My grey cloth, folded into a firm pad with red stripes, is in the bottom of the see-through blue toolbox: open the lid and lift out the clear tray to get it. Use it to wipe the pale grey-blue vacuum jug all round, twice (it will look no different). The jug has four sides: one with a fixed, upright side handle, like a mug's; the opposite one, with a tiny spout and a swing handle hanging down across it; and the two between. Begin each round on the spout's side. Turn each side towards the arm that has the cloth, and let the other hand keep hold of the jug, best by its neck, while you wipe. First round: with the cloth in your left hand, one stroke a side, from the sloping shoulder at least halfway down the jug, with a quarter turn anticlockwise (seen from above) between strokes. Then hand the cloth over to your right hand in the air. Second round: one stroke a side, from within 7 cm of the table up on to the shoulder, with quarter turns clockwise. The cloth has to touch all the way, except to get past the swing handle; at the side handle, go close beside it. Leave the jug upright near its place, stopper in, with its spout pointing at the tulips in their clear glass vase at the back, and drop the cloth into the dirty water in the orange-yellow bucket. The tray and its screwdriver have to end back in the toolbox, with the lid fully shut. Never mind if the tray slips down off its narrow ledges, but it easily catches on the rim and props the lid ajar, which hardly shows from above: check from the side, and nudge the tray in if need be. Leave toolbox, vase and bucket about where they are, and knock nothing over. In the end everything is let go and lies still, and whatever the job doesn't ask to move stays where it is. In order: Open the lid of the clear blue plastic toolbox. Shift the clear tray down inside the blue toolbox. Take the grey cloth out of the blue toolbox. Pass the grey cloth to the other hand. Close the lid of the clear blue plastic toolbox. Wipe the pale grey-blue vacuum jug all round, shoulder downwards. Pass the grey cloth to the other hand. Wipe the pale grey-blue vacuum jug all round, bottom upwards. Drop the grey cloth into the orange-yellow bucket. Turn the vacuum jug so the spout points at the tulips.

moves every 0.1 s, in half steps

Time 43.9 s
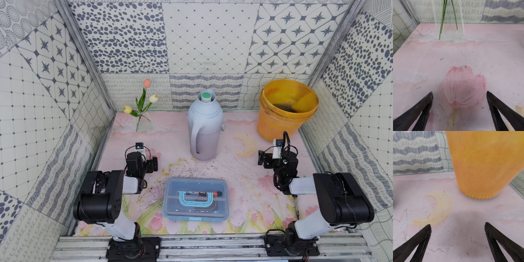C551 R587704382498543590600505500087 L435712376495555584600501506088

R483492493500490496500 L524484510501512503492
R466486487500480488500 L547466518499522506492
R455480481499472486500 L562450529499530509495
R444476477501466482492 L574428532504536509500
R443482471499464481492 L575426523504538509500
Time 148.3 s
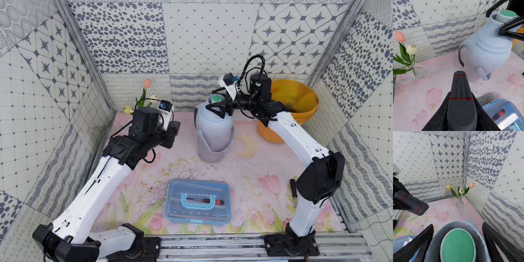C551 R510631394408521532533498595079 L475641365533556576592500460026

R496500495
hold
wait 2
R500504500 L518498524500498500490
R500508504 L536496546501494498490
R500512507 L551492567504492498490
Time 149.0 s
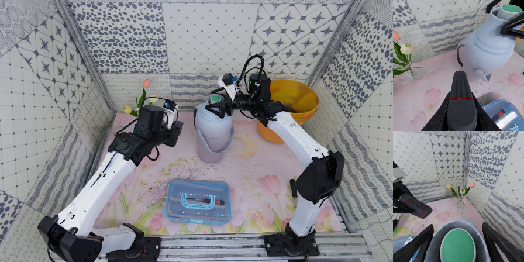C551 R509631393408521532532499595079 L479644368533559574591500459026

R501512505 L535480555507490495490
R500512507 L534468557511490493490
R501512510 L541460561513490494490
R500512512 L556460572513492494490
R500512512 L563476546511498493490
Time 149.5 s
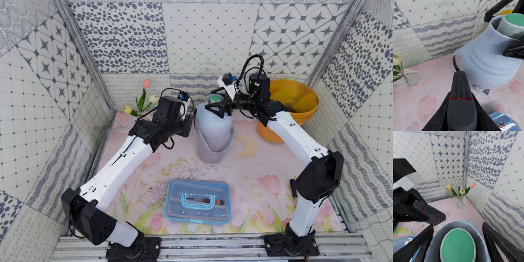C551 R509631394408521532532499595079 L489644378531559574592500461026

R501512510 L562484513509502489490
R502512508 L541488496511506485490
R500512507 L532494497513512482490
R500512504 L522522499513514482490
R497510501 L513546498512514484490
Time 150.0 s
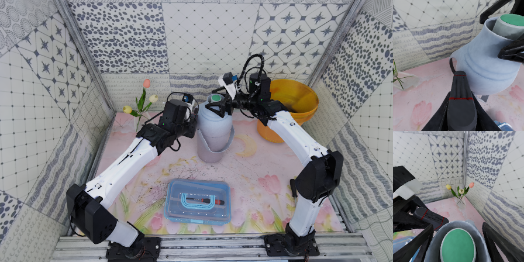C551 R510631395408521532533500594079 L492647380533554578593499462026

R496510500 L514570499507512488490
R496510500 L521582500505512491490
R496510500 L527560502508512491490
R496510500 L531550502510514490490
R496510500 L533548503511514488490
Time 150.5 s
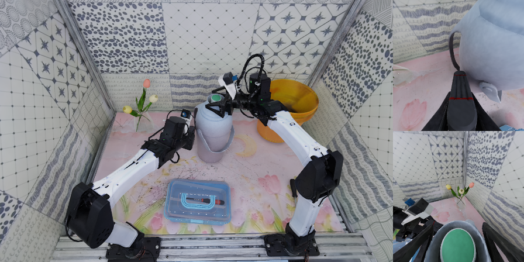C551 R510631395408521532533501594079 L490666379532555577593498463026

R496510500 L532544505510514490490
R496510500 L530552504508514491490
R496510500 L528560504506512494490
R496510500 L527564502503512495490
R499510502 L514558499499508502490
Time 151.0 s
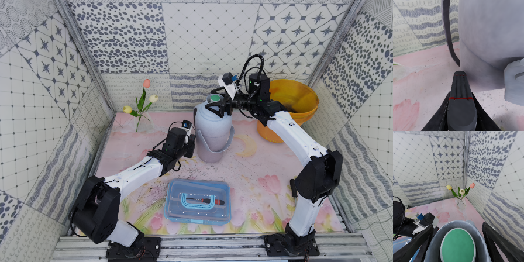C551 R509631394407520531532500595079 L490681379532556577593498463026

R502510504 L501546498499502506490
R504512505 L477518491499502506490
R509516505 L455504486497502505490
R508508507495502497490 L448478465
R508500507495502497490 L448454447498502503490
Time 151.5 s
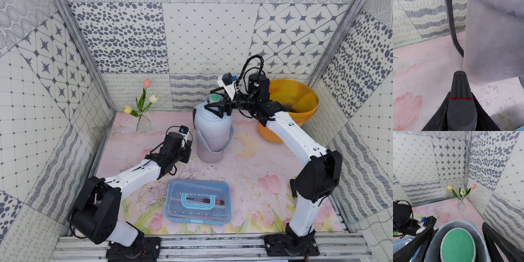C551 R508631394407519530531499595079 L485686375530561574593500463026

R509496508493504496490 L460444433499502502490
R510490506495504497514 L469448426496506502490
R510486503497504498508 L470464420493510505490
R510482503498504499507 L472476421490512506490
R511454502500504507500 L483450446490526506490
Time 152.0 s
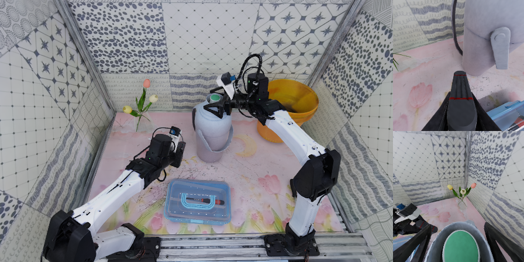C551 R508631394407521530530500595085 L479674363532559574592500460026

R512430500503502515500 L493422473490540506490
R535396492507502525500 L496390500493546500490
R557364485516502532500 L496372511499548497490
R580374486519512527500 L494396506501540498490
R595388484523522520500 L494422503500532500490
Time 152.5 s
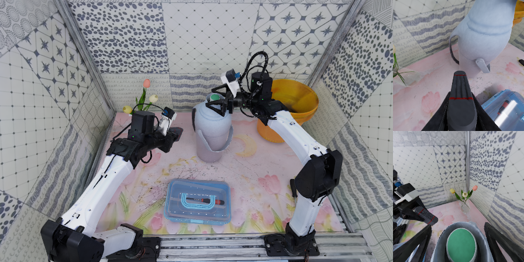C551 R511628393405515528529508595086 L476651367546558567582500443026

R604398484523532511500 L489434503501524498490
R590402492524530510500 L492448502502518497490
R575412498524544507500 L496460500504512498490
R562428501521556508500 L500472496503510499490
R554436503518568506500 L502480497501508498490
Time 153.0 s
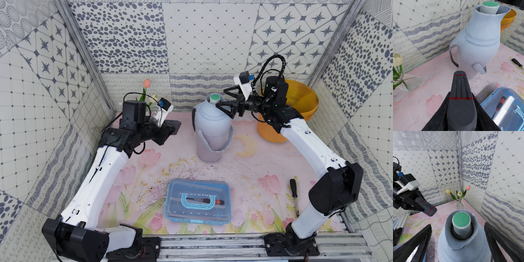C551 R520626389410515541542507590086 L474643368551557564578500438026

R545424503521572508500 L500482500501506498490
R545416510524576507500 L500486500
R554420518521582508500 L501486498
R561424522521586508500 L501486498504504498490
R565428524518586508500 L500484500504504498490
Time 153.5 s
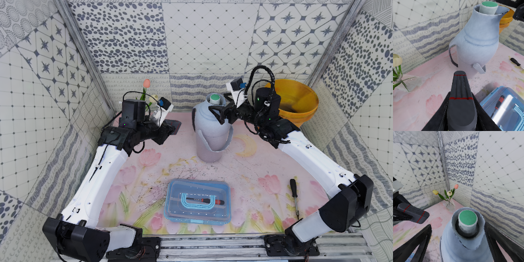C551 R516626386427518566567503574086 L474643368552558563578499437026

R566430522518586508500 L500486500
R569428521517586510500 L502488501
R567432520516582512500
R563436518514578513500
R558442524514574513500
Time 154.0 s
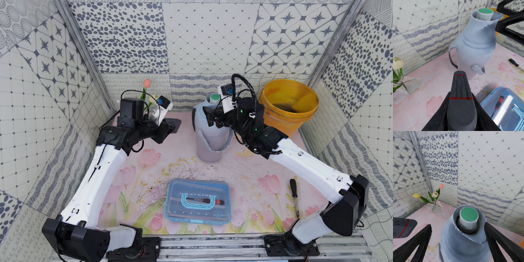C551 R514627385453519586588498548086 L474641368553556563577500436026

R552446530512566511500
R549446531511558513500
R547450530510550515500
R545454526508544514500
R542458524506540513500
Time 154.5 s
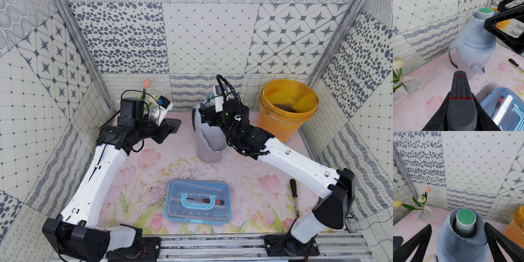C551 R513627387473518595596496528086 L474641368553556563577499436026

R539460525506538513500
R535464523505536512500
R537464519506528510500
R538466515506522510500
R537466512506518510500
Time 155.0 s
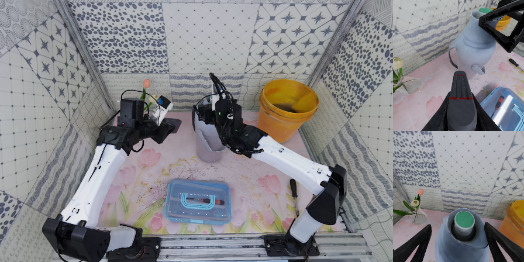C551 R513627389482518597598496519086 L474641368553556563577499436026

R537466512506516510500
R535466511506516510500
R534466513506516510500
R532466512506516510500
R532466509507512508500
R525468505508508507500
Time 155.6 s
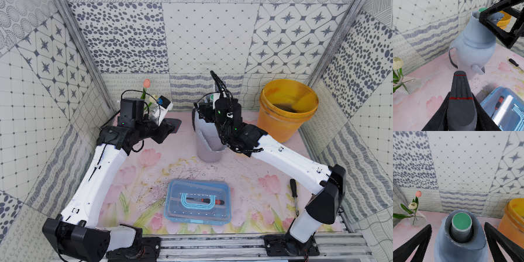C551 R515626390486518597599499515086 L474641368553556563577499436026

R519474504506506506500
R512474500506504506500
R506476497506500506500
R505480496504500505500
R502486497
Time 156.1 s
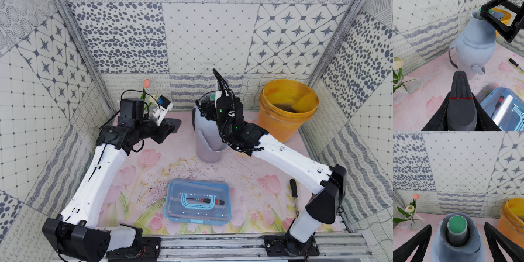C551 R516625391488516598599500512086 L474641368553556563577499436026

R503488495
R503488495
R502490497
R501494498
hold
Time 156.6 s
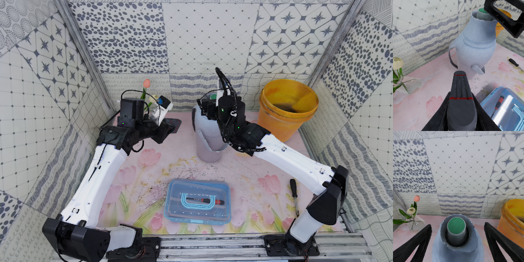C551 R517622390488515598599501512086 L474641368553556563577499436026

R497504501
R497504501
R497504501
R499504502
R499504502
R497504501
R497504501
R497504501
R499504502
R499504502
R496526502494494499500
R494546503488488497500
R494556510486490496500
R495564516487492495500
R493554524490494494500
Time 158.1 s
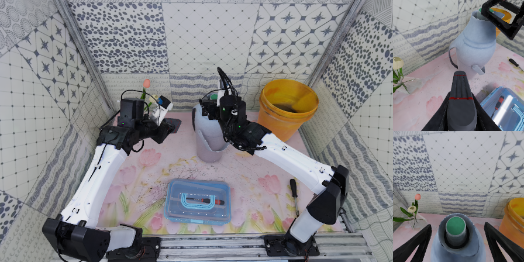C551 R517625392485517597599503515086 L474641368553556563577500436026

R490548529491496495500
R485544533492498493500
R482538531494498494500
R485526526495496497500
R490518522
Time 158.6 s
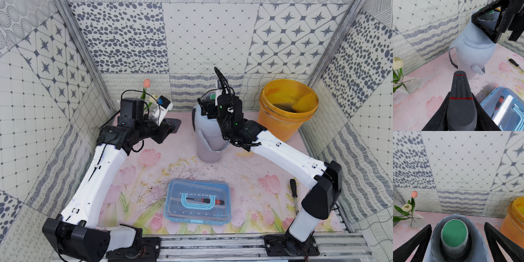C551 R516629396485520597599502515086 L474641368553556563577500436026

R492514521
R490518522
R488526521496498495500
R488528516494498494500
R490528510494498494500
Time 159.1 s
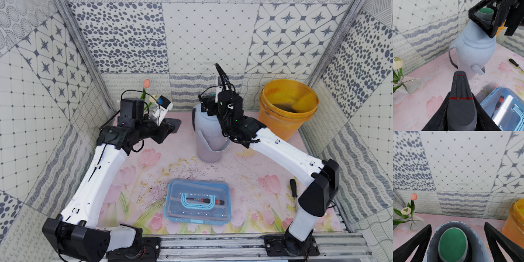C551 R516628399485519597599503515086 L474641368553556563577500436026

R491524508496498495500
R492524507496498495500
R492524507496498495500
R493522505496498495500
R495516504
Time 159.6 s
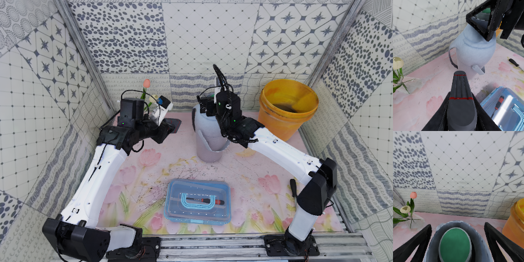C551 R515630400484520597599502516086 L474641368553556563577500436026

R499510502
hold
hold
hold
R500502500501500498478
R501502498501500498478
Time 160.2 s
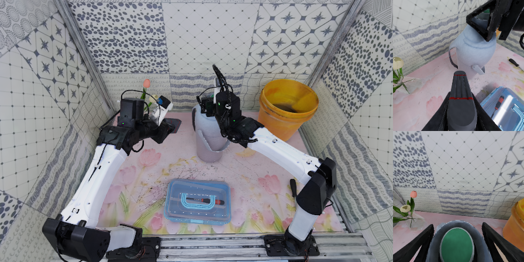C551 R515631400483521596599501517078 L474641368553556563577500436026

R503502499499502497486
R503502499500502500486
R504502500500502500486
R493496496500490500490
R482490492501476498490
R475488488501460498490
R472488481501446498490
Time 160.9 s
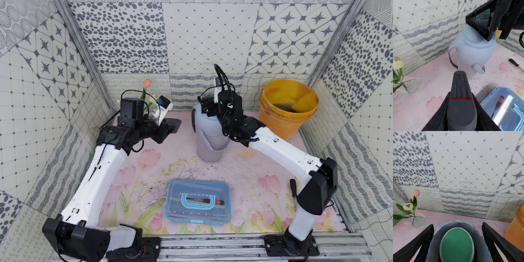C551 R514631401477521595597501523078 L474641368553556563577500436026

R469490473501438498490
R464490463501434498490
R462490457503434499490
R463490456503434499490
R466492455501434498490
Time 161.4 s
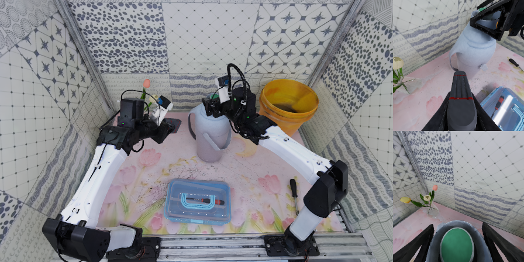C551 R512631399449521583585501552078 L474641368553556563577500436026

R470492452501434498490
R474494453501434498490
R475494451501432498490
R477494452501434498490
R478496457499434497490
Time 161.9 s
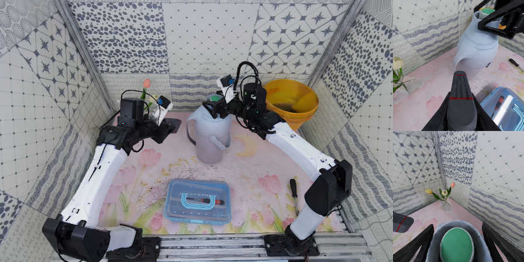C551 R511631396427521565566501575078 L474641368553556563577500436026

R480496463499436497490
R484498468501438498490
R484500463500438500490
R482500459500436500490
R484500460498436499490
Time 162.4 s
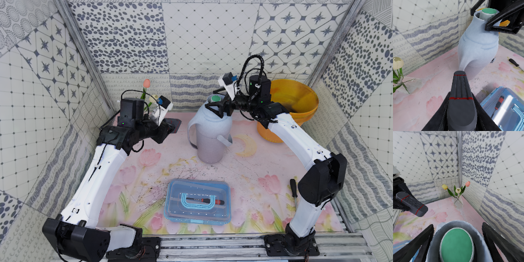C551 R510631394410522537538501593078 L474641368553556563577500436026

R486502460498438499490
R489502463499442502490
R491502467501444503490
R491502472501450503490
R493502475502458504490
